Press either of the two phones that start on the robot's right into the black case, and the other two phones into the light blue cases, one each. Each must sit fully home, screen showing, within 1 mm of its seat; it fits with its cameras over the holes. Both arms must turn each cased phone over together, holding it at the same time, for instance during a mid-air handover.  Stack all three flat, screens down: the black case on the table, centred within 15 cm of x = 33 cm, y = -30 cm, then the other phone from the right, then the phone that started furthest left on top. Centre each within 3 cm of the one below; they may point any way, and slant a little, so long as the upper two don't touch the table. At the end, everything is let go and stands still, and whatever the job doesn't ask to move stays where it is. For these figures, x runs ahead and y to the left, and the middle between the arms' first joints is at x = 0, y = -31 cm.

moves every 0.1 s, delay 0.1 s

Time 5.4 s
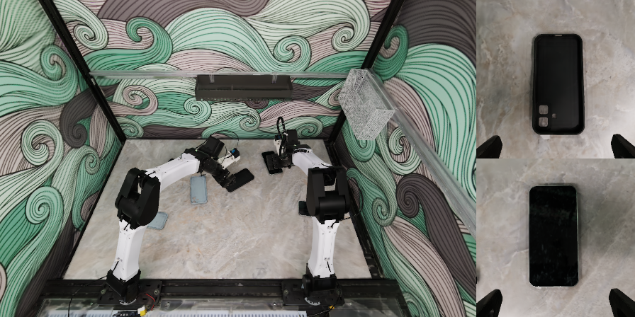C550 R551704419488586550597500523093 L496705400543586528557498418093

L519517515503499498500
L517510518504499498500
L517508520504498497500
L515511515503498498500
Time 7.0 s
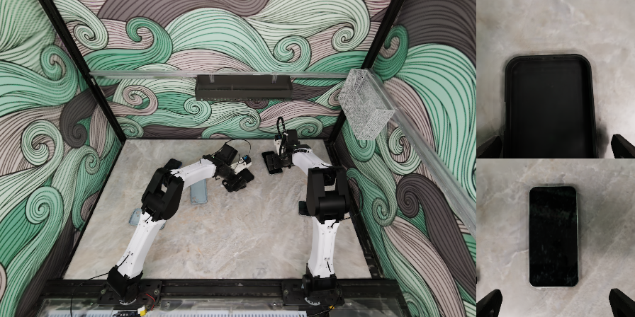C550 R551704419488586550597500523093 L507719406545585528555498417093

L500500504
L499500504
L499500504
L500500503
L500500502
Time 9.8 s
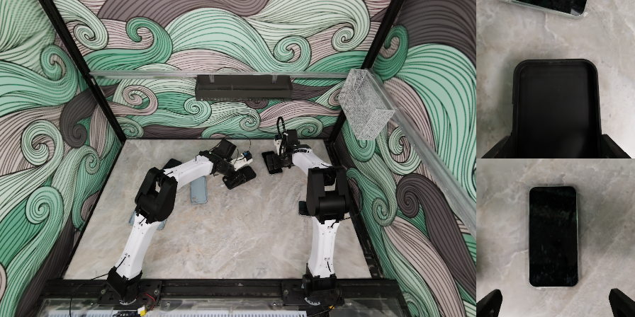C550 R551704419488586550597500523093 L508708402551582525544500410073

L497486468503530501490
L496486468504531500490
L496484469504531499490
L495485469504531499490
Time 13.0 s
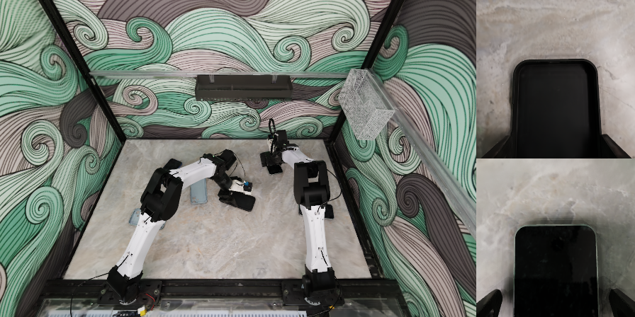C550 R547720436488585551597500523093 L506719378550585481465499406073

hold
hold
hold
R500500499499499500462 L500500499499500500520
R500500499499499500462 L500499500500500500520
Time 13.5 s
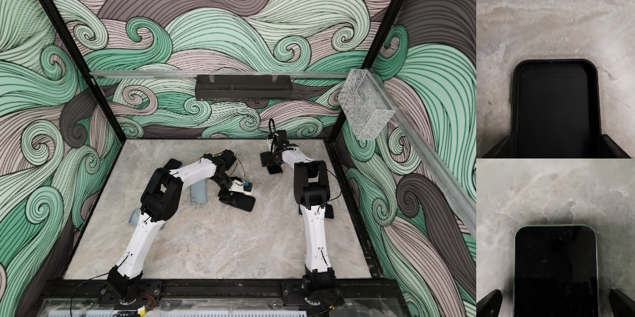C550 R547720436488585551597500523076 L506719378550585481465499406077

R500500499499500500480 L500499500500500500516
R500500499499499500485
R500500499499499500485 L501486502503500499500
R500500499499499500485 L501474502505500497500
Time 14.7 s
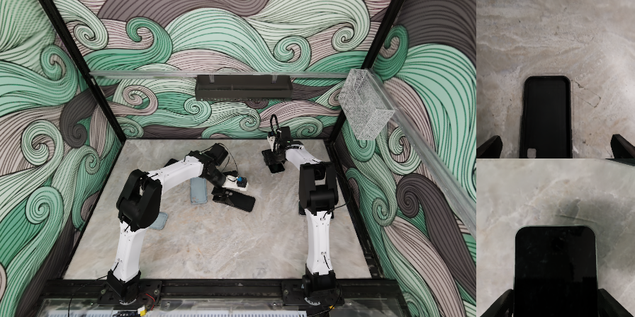C550 R545706427483584552595500532071 L501699372561578488470509405092

R479472470505481502490 L493461512508489481500
R479476467504481501490 L491463508507489481500
R477471465506479501490 L491459511508488479500
R475468464507478502490 L492457513508487477500
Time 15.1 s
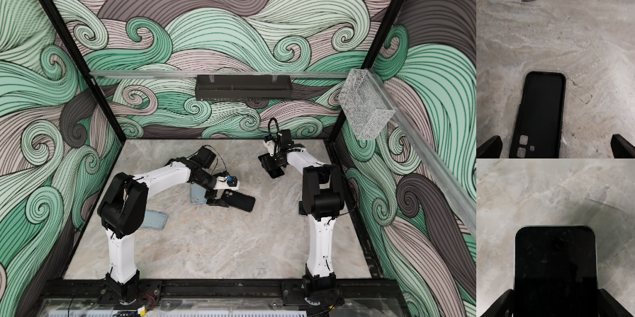C550 R540706417475586545589502546071 L497696370571570494481511403092

R477469466507480502490 L492460512508488479500
R477473465506479502490 L491460512508488479500
R476478462505478502490 L491459512509488478500
R478482462504479502490 L491460511509489479500
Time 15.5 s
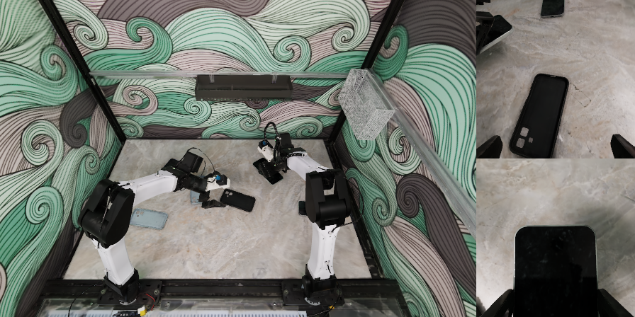C550 R535703407467585540579501561071 L492693369581558502494512401092

R477484459504479502490 L490459511509488478500
R477485459504478502490 L490457512509488478500
R479485461504479502490 L489459511509488479500
R478487460504479502490 L488458512510488478500
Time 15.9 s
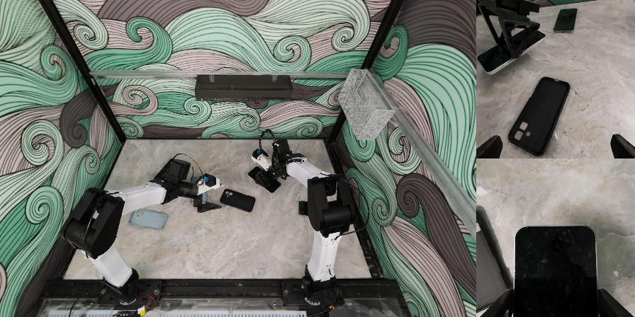C550 R529703395461586532566502575071 L486690367588546511508509401092

R478490457503478502490 L487457511511488478500
R479492458503480502490 L487458511511488479500
R480494460502480503490 L488457511511488480500
R482494464503482503490 L489457512512489481500
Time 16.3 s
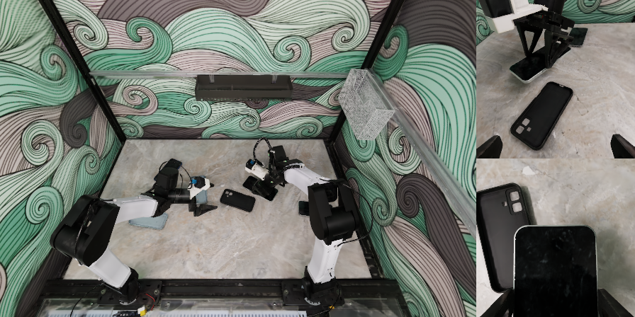C550 R524705383457587524552502586071 L482688366592532521520506402092

R484494468503484503490 L489459511512490483500
R486494471503486503490 L490460512512491485500
R488492476503488504490 L492462511512492487500
R491491483502491504490 L494464511512494489500
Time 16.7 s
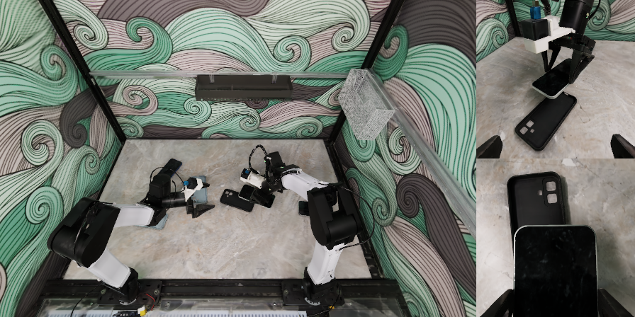C550 R521707376455587518540502591071 L479686366594522528527503404092

R493489488502494504490 L492466510511493489500
R494488491502496504490 L490468509511492489500
R495488491502497504490 L489471508510491489500
R495488491502497504490 L489472508510491489500
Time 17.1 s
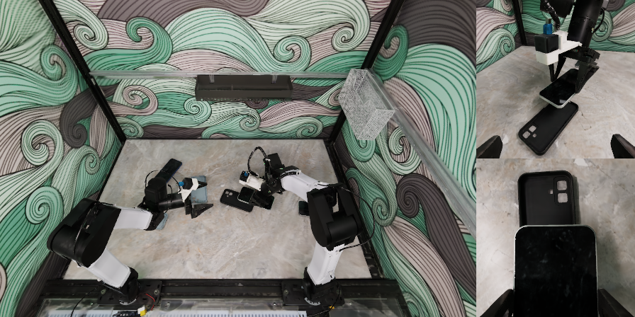C550 R520707375454587517538502592071 L477684364594516531531502405092

R495488492502497504490 L488471510510490488500
R495490493502497504490 L487473511509490489500
R497494496501498502490 L490475512487490482500
R499500497 L493476513466490475500
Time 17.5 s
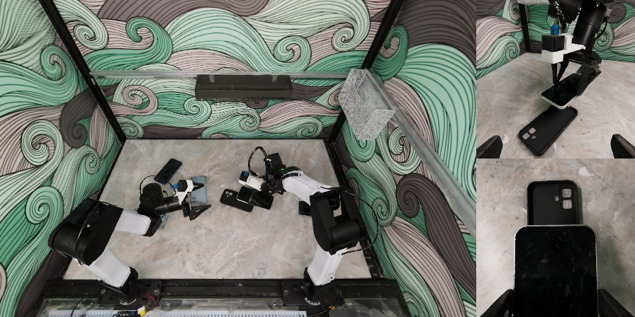C550 R519704373451585517536501593071 L475682363594509534534496406092

L494477513448491469500
L494481512438491466500
L495482512434492464500
L495483512432492464500
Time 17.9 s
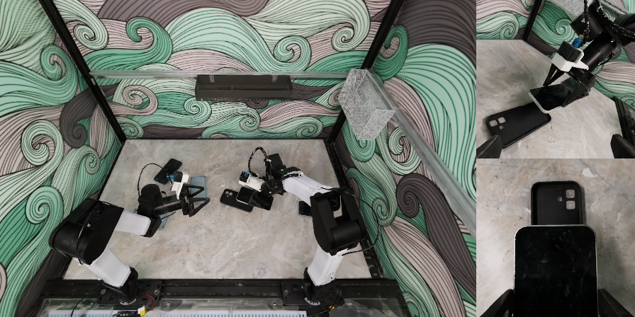C550 R519704373451585517535502594071 L475681364594506535530436430092

L495483512431492463500
L495482511430492463500
L495482511452492473500
L494483511473493482500
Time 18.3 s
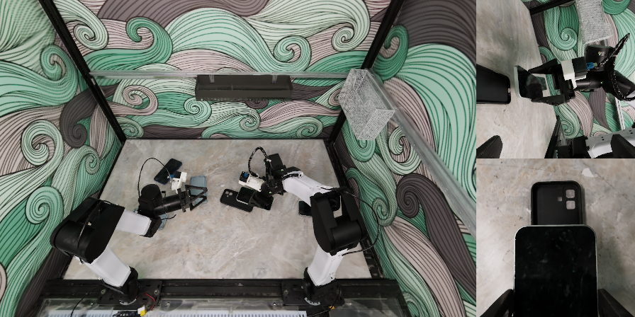C550 R519704373451585517535502594071 L475681364594505535508401493092

L494483511490494489500
L495483511499494493500
L495482511503494495500
L495483511506494496500
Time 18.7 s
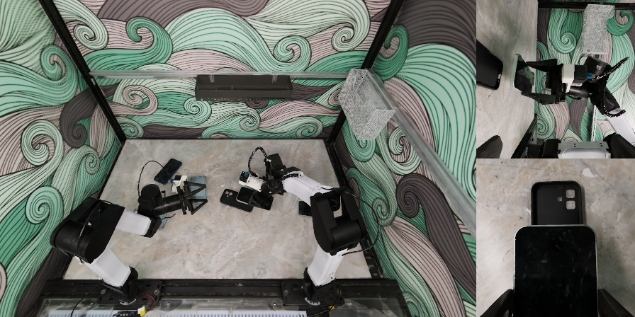C550 R519704373451585517535502594071 L475681364593505536502400507092

L495484510507495497500
L497486507507496498500
L499490505505498499500
L500493503503499500500
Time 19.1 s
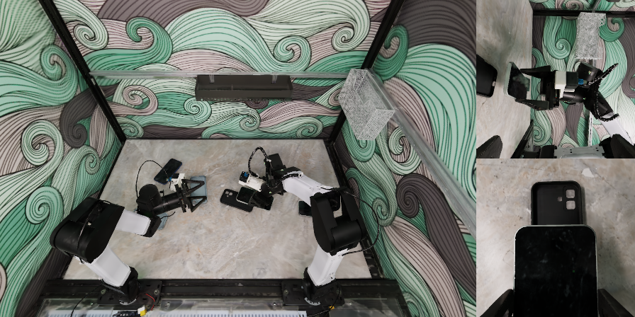C550 R519704373451585517535502594071 L474678367592501540500400504092

L500495501
L501495501
L501495500
L501496500
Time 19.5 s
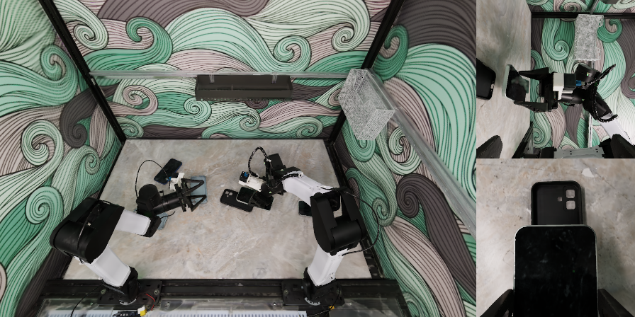C550 R519704373451585517535502594071 L473677367591500540499400502092

hold
L501502500
L501503500
L501502500
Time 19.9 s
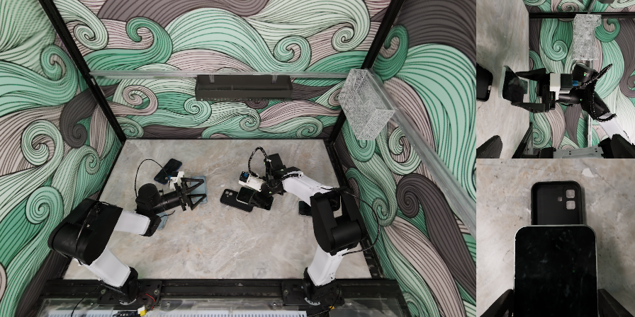C550 R519704373451585517535502594071 L473677367591500541500400502092

hold
hold
hold
hold
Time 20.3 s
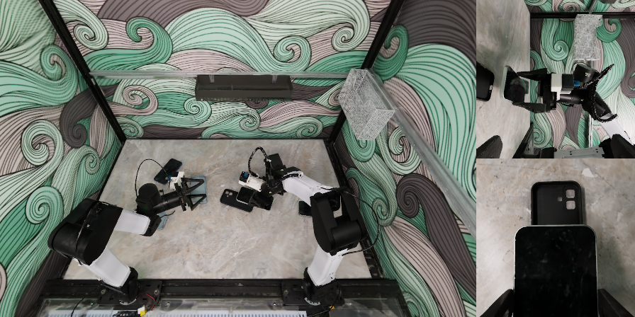C550 R519704373451585517535502594071 L474677367591501540500400502092

R486502506502500501490
R472505512503499502490
R468506514503499502490
R467509519503501502490
R470506523504502502490
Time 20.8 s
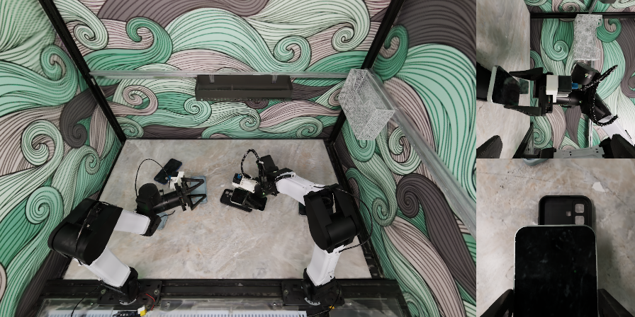C550 R510707373449585516531501595071 L474677367591501540500400502092

R475502523504503502490
R478504521503503502490
R483506518502503501490
R486507516
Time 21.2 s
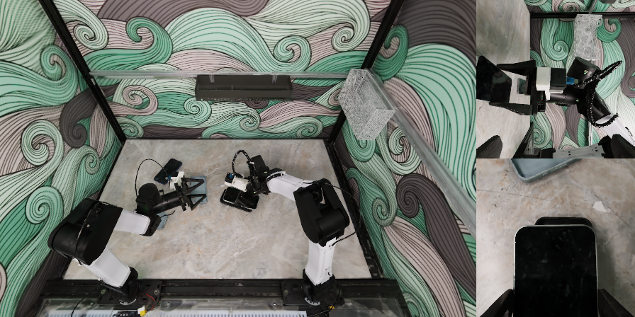C550 R503710377449584518531499595071 L474677367591501540500400502092

R490508513500502500490
R493507512
R495506511500502500490
R496505510
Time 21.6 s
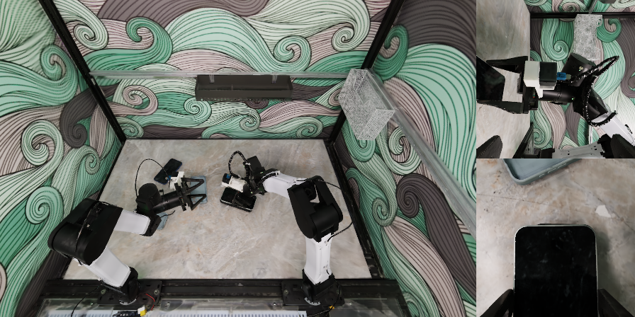C550 R502713378450585517532500595071 L474677367591501540500400502092

R497505509499502500490
R496506509
R497507509499502500490
R497505508
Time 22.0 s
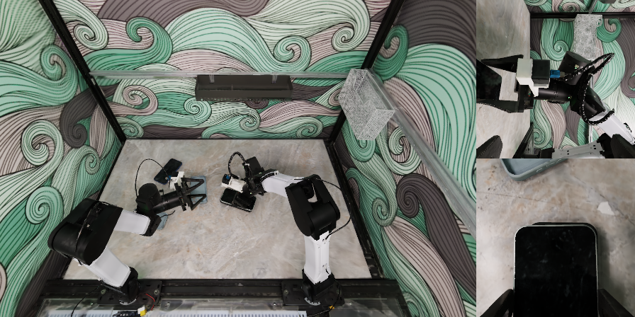C550 R502715378450585515532502595071 L474677367591501540500400502092

R497501508
R497499509
R497498509
R497498508
R497499508
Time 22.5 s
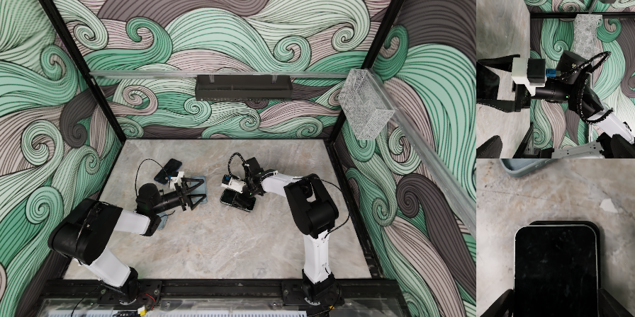C550 R501716378450586515532502595071 L474677367591501540500400502092

R498499507
R499501504
hold
hold
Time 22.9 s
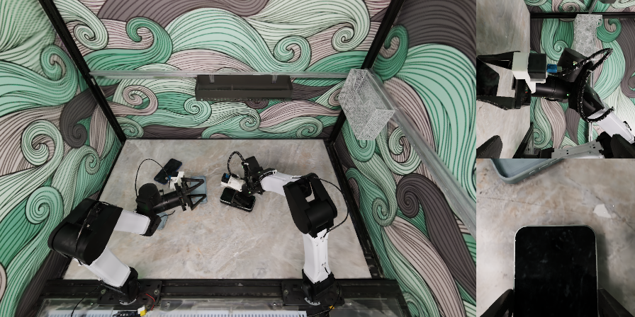C550 R501716380450585516533502594071 L474677367591501540500400502092

hold
hold
R500500500500500500516
R500500500500500500516
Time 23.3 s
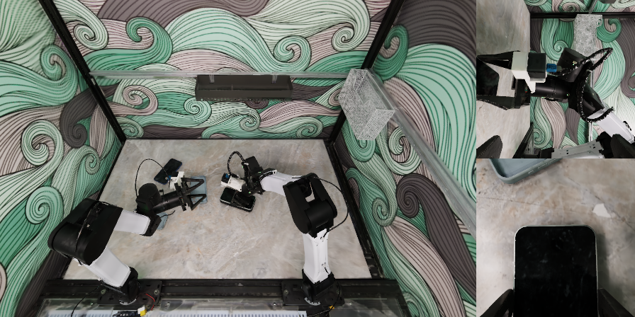C550 R501716380450585516533502594073 L474677367591501540500400502092

R500500500500500500513
R501501498
R502503496
R502502496
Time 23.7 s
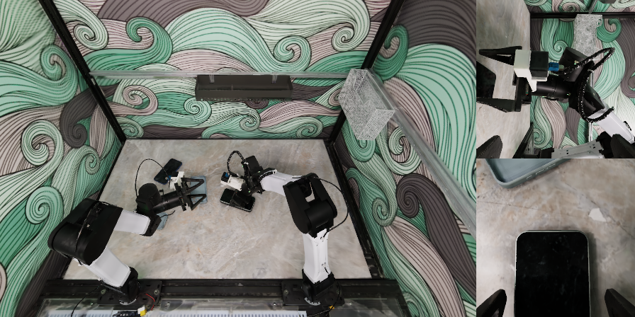C550 R500715381450585517533501594086 L474677367591501540500400502092

R502503496
R502502497
R502503497
R502503497
R501502497
R501502497
R501502497
R501501498
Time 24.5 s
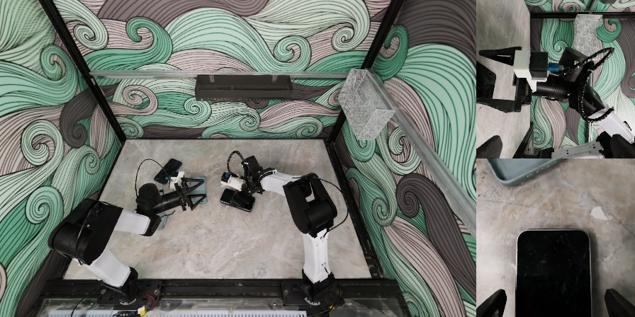C550 R501716381450585517533501594086 L474677367591501540500400502092

R501501499
R501501499
hold
R505487497504500501500
R510473495508500503500
R509472497508500504500
R503470505509500504500
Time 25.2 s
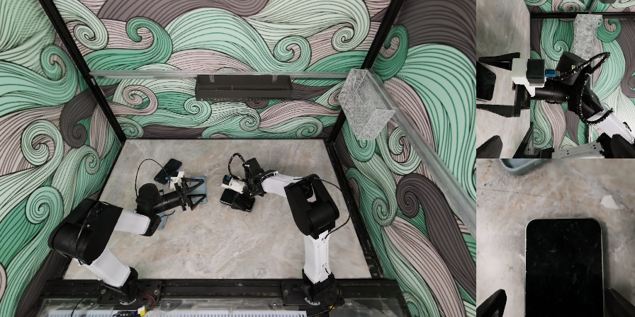C550 R503714376450585516534502594086 L474677367591501540500400502092

R499478510508500504500
R499487507506499502500
R499488507505499502460
R499488506505499502460
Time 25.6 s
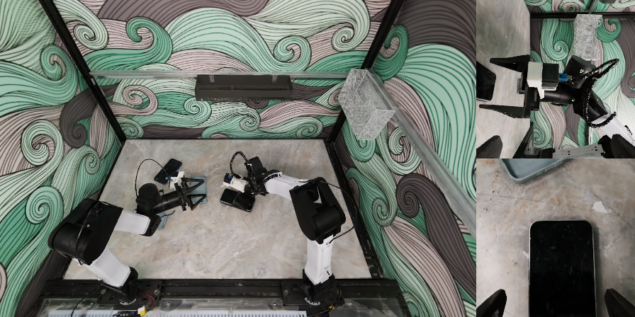C550 R503712377449584519534500594068 L474677367591501540500400502093

R499488506505499502472
R499490505504499502493
R499493503503499501500
R499498501
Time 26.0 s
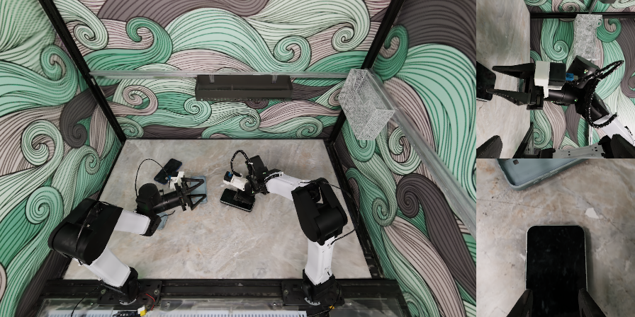C550 R503709379448583522534496594040 L474677367591501540500400502093

hold
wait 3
R500509499498500500500
R500515499497500499500
R500520499495500498500
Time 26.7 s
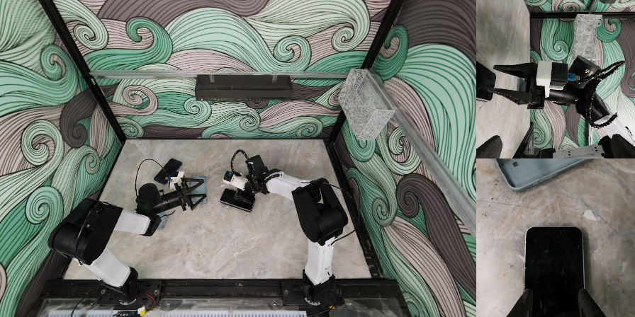C550 R503709379448582522533496594040 L474677367591501540500400502093

R500525498494500498500
R500527498494500497500
R500524499494500498500
R500520500496500498500
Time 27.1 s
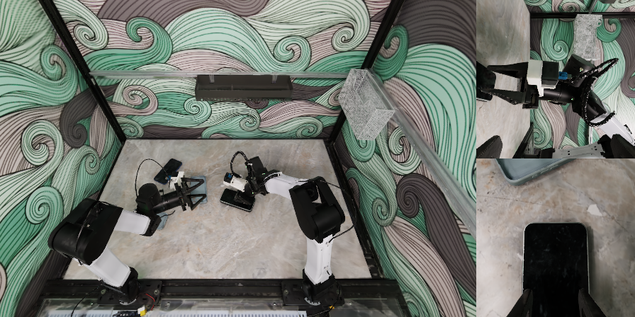C550 R503713379449584520533498594040 L474677367591501540500400502093

R499519500496500499500
R499519500496500499500
R499520500496500499500
R499518500496500499500
